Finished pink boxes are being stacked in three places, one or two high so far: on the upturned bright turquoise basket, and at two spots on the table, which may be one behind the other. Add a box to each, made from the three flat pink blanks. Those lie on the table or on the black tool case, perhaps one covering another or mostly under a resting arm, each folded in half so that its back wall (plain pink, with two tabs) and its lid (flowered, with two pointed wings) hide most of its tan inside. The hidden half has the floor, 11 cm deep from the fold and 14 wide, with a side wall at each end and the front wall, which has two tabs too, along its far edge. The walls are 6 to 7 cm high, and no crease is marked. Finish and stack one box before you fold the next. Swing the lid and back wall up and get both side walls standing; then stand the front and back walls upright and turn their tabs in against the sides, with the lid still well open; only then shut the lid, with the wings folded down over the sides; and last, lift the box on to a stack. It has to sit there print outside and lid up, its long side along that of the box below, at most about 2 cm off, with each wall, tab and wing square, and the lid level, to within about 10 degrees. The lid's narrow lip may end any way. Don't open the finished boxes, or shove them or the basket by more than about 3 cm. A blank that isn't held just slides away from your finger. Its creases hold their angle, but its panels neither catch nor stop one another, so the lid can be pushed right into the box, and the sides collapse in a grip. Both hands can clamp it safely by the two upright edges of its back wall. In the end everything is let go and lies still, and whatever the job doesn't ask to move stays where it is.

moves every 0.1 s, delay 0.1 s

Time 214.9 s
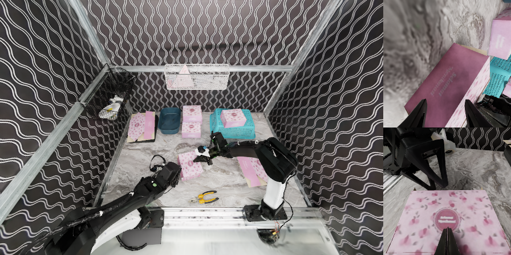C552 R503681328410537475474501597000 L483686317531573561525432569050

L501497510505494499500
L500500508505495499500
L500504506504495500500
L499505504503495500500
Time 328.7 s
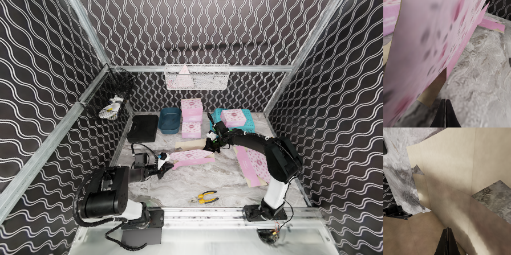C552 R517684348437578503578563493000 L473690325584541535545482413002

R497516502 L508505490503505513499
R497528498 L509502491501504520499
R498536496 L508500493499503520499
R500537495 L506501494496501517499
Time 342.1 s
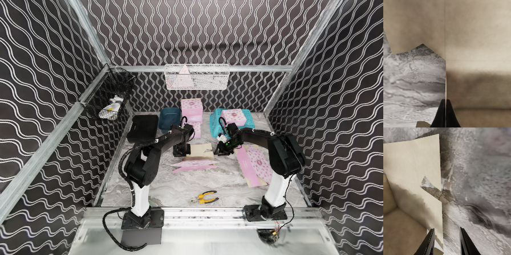C552 R539693347444583494583556506030 L486691339500600497600501507002

hold
R500502499
R500502499
R501502499
R501502499
R501502499
R501502499
R501502499
R501502499
R501502499
R501502498
R500502498
R499506499499501500500
R499509501
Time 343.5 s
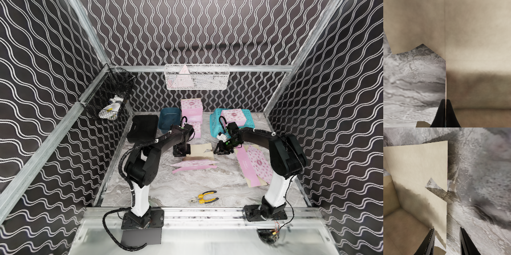C552 R539692347443582495582557507030 L486691339500600497600501507002

R498512501
R498514501498502499500
R497515497497502499500
R496516494497502499500
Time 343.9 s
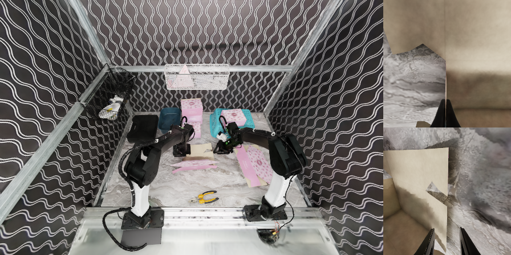C552 R539693349442582498581558507030 L486691339500600497600501507002

R495516491497501499500
R495513493
R497510496
R498508498
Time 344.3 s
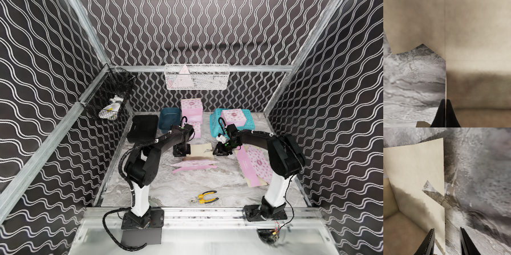C552 R537695347442582497581558506030 L486691339500600497600501507002

R499508497
R499508497
R500508496
R500508496
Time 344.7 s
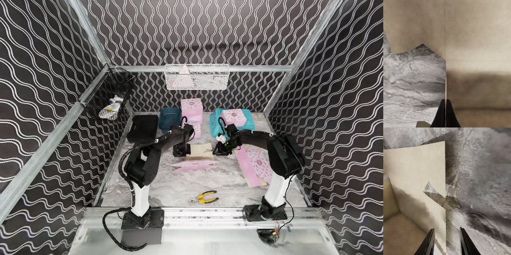C552 R537695347442582497581558505030 L486691339500600497600501507002

R500506497
R500504499
hold
hold
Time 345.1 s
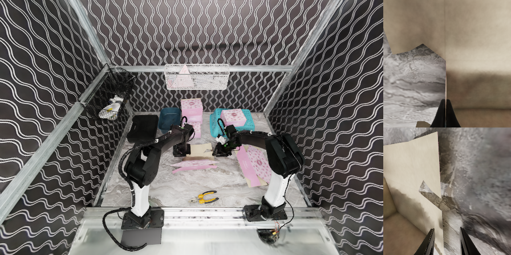C552 R537697347443582496582557504030 L486691339500600497600501507002

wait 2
R495499501
R490499501
R486499501
R485499502
R487497504
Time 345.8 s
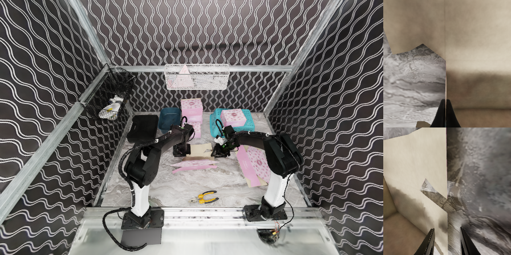C552 R534698345443582494582557504030 L486691339500600497600501507002

R488496506
R490496506
R490495507
R490493507
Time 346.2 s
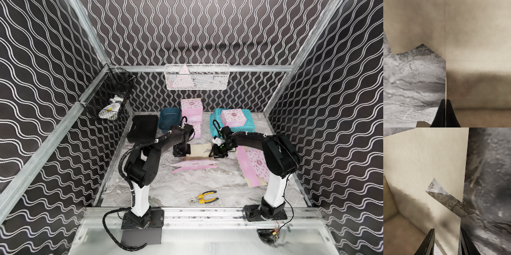C552 R531698344443582494582557504030 L486691339500600497600501507002

R489490508
R488487507
R487485506
R487483504
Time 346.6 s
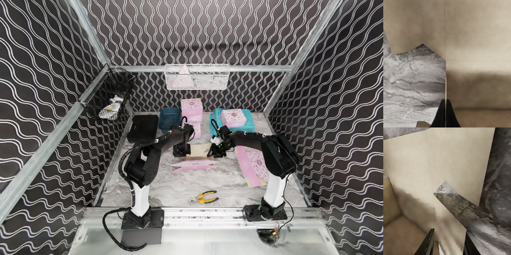C552 R528696344443582494582557504030 L486691339500600497600501507002

R487481503
R487480504
R488480505
R489481506
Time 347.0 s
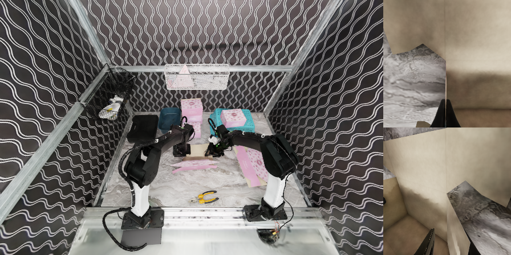C552 R524694344443582494582557504030 L486691339500600497600501507002

R490481506
R490482505
R490483504
R491484504
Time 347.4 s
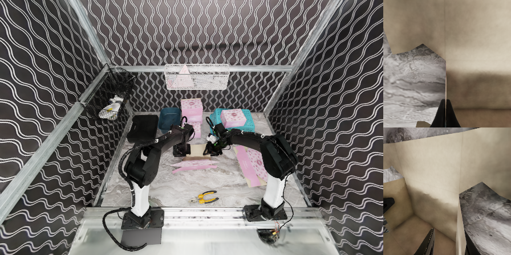C552 R521691344444582494582557504030 L486691339500600497600501507002

R491484504
R492484505
R493485505
R494487505
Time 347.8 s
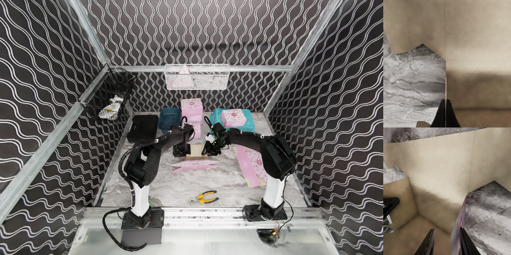C552 R519689344444582494582557504030 L486691339500600497600501507002

R496488505
R509480504
R521471502
R530464501503500501500
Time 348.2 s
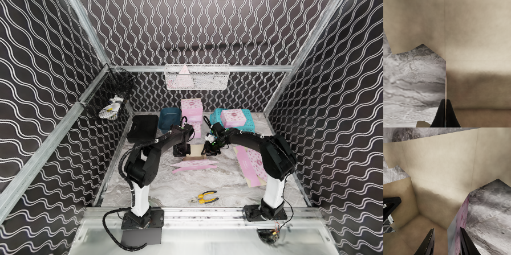C552 R519689343444583493583556503030 L486691339500600497600501507002

R526464509508492503500 L502495486498499499499
R519471514511484505500 L504491472496498499499
R509482510509484505500 L504491472496498499499
R507487509509482506500 L506490465491498499499
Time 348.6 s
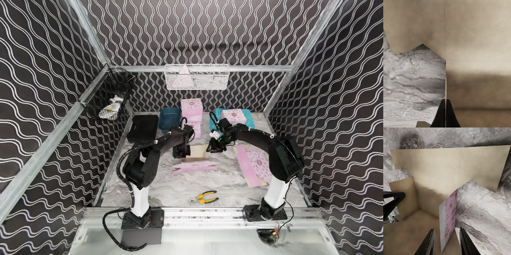C552 R526681346444583495582556510030 L486691335499600496600501508002

R509493507508480506500 L507490461488497498499
R509494508508482505500 L506491461487497498499
R509492511510480506500 L505490460482497497499
R508490510511477507500 L505489463479497496499
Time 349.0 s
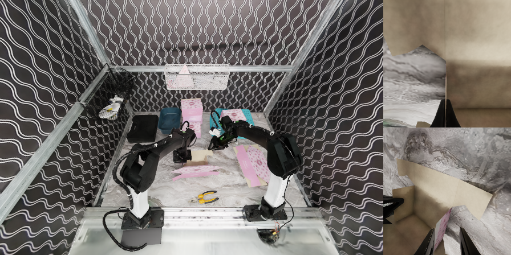C552 R529681349442581492577558526030 L487689326499599487600502510002

R497490510512474508500 L503490473475497496499
R489491508513472509500 L503491484473498495499
R483493502513472509505 L502498495474498496499
R480493498512471509505 L498502498474499496499
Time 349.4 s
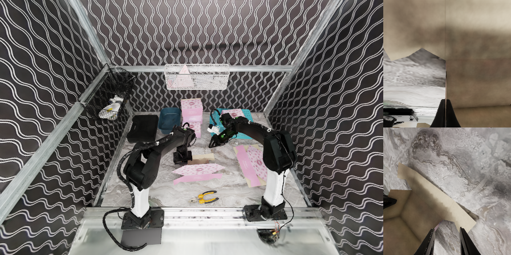C552 R529681353441580488567557548031 L489687321503595469599501512002

R478494494512471509500 L498502496480501497499
R477495493512471509500 L500500497486501498499
R479496491512472509500 L501500496499502500499
R480496490512472509500 L503499496509501502499
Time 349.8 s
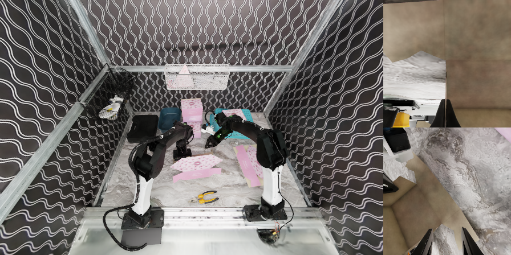C552 R522682353440578482548553570034 L489688323505590457599501513002

R481497491512473509500 L504501494517501503499
R480497491512473509500 L505502493523501504499
R480497491512473509505 L505503495525500504499
R480497491511472509505 L504504499527499503499
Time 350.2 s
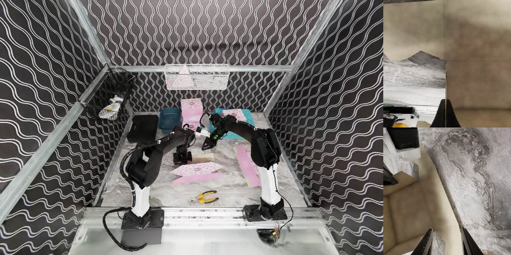C552 R517683351441577476525545586035 L489689319502595470599502511002

R481497490511472509500 L503504502523498502499
R483498490510474509500 L503504503519497501499
R489497490507480507500 L503502506513497500499
R494499493502487504500 L502501506509498500499
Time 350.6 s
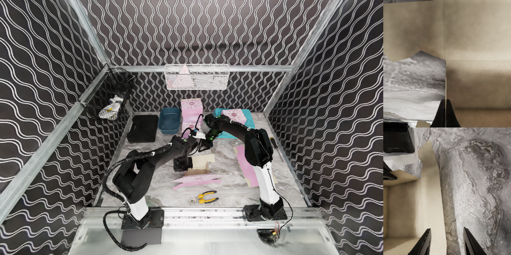C552 R510685349444577470498534594039 L489691315500600490599501511002

R497501495498492502500 L502500506506498500499
R499503496496495501500 L501500503505499500499
R500504495494496500500 L501500501504499500499
R500503494494497500500 L500500500503500500499
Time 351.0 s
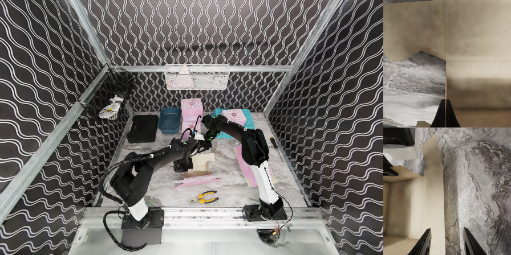C552 R509687349446577467493534594039 L489691316500600494599500512002

R499502495494498500500
R499500495495498500500 L500500499
R499497495496498501500
R499495495497498501500
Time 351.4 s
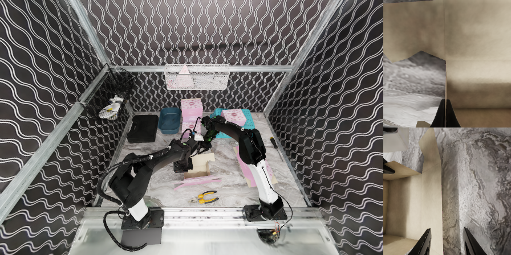C552 R510690349448577464493538592039 L489691316501600495599500512002

R499494495497498501500
R499494496497498502500
R498494496498499502500
R499495496497499502500
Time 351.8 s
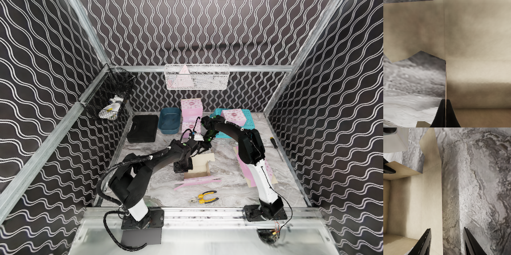C552 R509689349448577463492538592039 L489691316500600496599500512002

R500496496
R500497498
hold
hold
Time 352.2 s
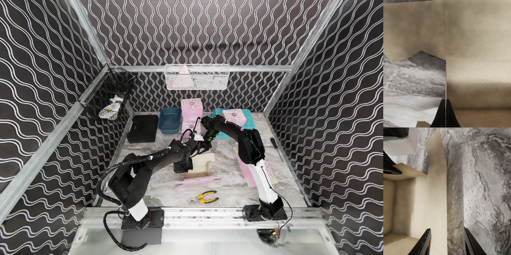C552 R509688348447576461490540591039 L489691316500600496599500512002

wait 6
R501509496498499497500
R502518490495498495500
R502522489494498494500
R501522488494497493500
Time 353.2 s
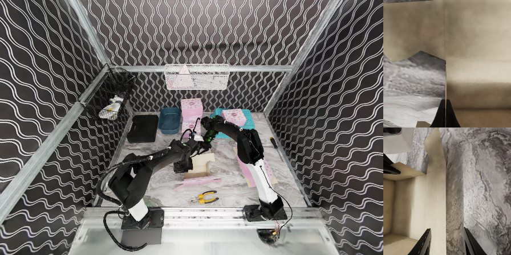C552 R509691347448575459491543590039 L489691316500600496599500512002

R500516487497497495500
R499510487499498497500
R502505485
R504503484
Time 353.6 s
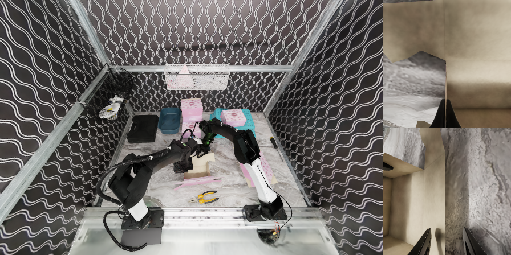C552 R509696344451574454490548587039 L489691316500600496599500512002

R504497485503499498500
R504495485503499497500
R504488485503499497500
R505481486503500497500
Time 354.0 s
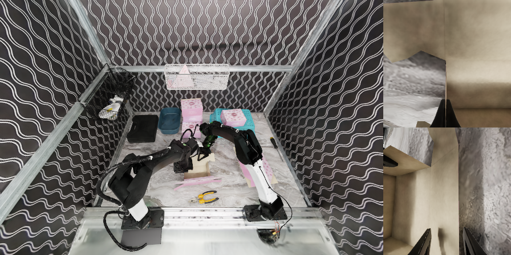C552 R509697340451573452489549586039 L489691316500600496599500512002

R505473485503501499500
R505465485503502500500
R504468485502503503500
R504475486501504505500
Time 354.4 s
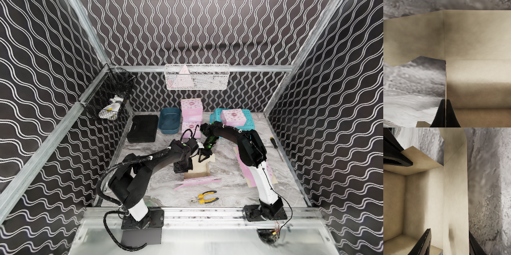C552 R511692336452574453490549587039 L489691316500600496599500512002

R505482485499505507500
R505485487498505508500
R503485493500505507500
R502484495501504507500
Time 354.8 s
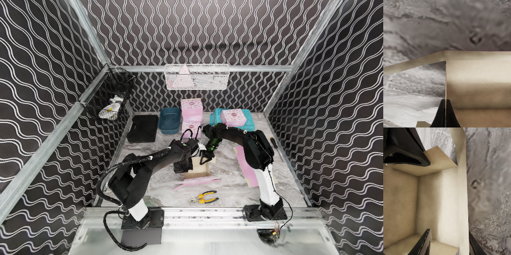C552 R512689330448570452490551585039 L489691316500600496599500512002

R503484496501505507500
R503485495501504506500
R504487494501504505500
R503488494501503505500
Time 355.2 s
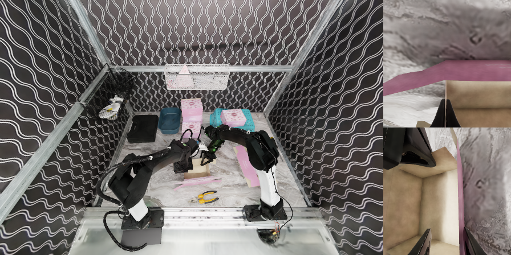C552 R513688329443568453490551585039 L489691316500600496599500512002

R503488495501503504500
R502488496501502503500
R502489496502502502500
R502489497502502502500
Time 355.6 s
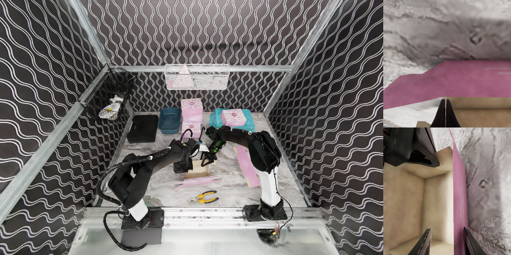C552 R514688327441566453490551585039 L489691316500600496599500512002

R502489497
R501489498
R501490498
R502490498
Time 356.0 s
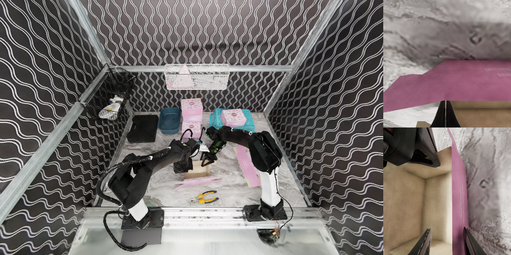C552 R514688327441566454490550586039 L489691316500600496599500512002

R501491499
R500494500
hold
R501502500
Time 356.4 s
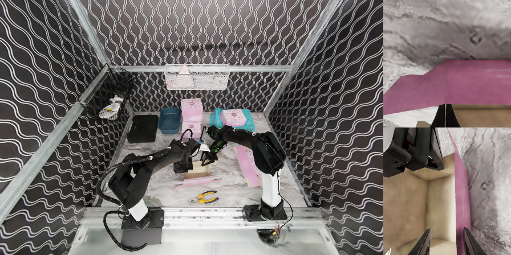C552 R514685327439566456490549587039 L489691316500600496599500512002

R501502499
hold
hold
hold
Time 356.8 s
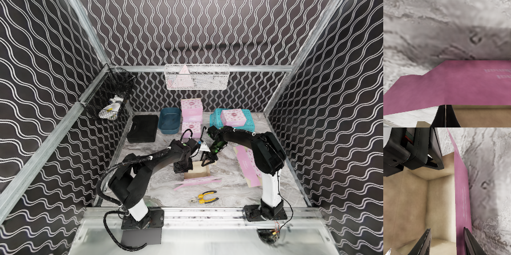C552 R514685326439566456490549587039 L489691316500600496599500512002

hold
R511490505
R521480509
R529471513
R522470511
R509480518501504501495
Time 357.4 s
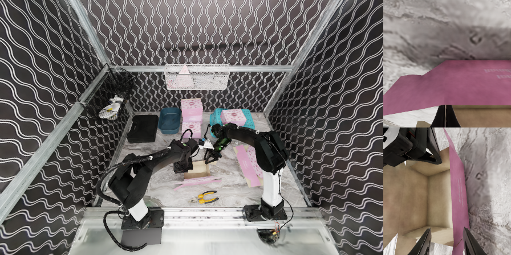C552 R521681330438565457494551586039 L489691316500600496599500512002

R499493527500510501495
R494499527499510501500
R495502530498515502492
R499506531497520502492
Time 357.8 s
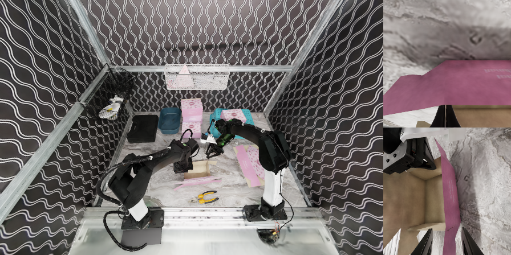C552 R522677336434565463500550587033 L489691316500600496599500512002

R505514526496524502489
R510518519496525502493
R512513516499526504489
R510508519502526505493
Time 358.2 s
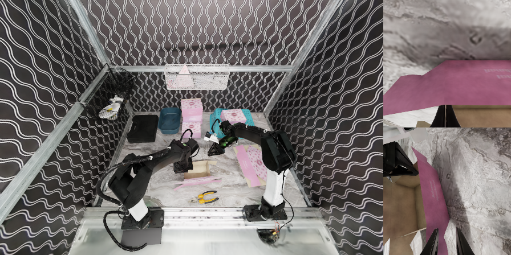C552 R526684341427563474520556580019 L489691316500600496599500512002

R510506516503526506491
R509506515504526505494
R508505508504527505489
R508503506504527505493
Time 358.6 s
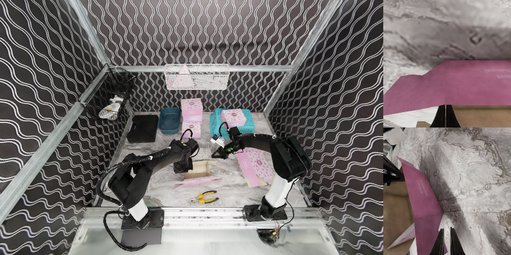C552 R532688339421561492538560571004 L489691316500600496599500512002

R507501497502519506500
R506500490500511507500
R502498494500506507500
R499497487495503507500
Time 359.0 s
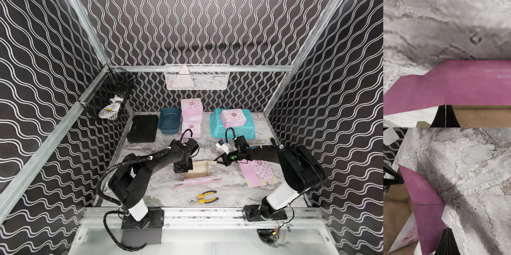C552 R535691332418558503547564560000 L489691316500600496599500512002

R497495481491502508500
R489493477487503508500
R482492476485504508500
R473492483485505506500
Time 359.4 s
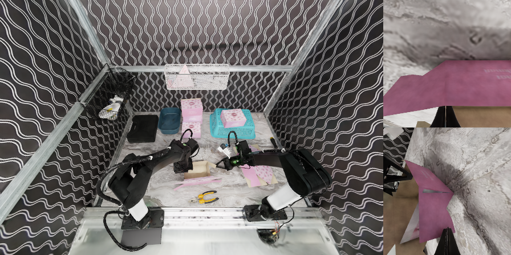C552 R535691323415552499545576547000 L489691316500600496599500512002

R467492487485506505500
R471492495489506505500
R476494499492507505500
R484497503497506503500
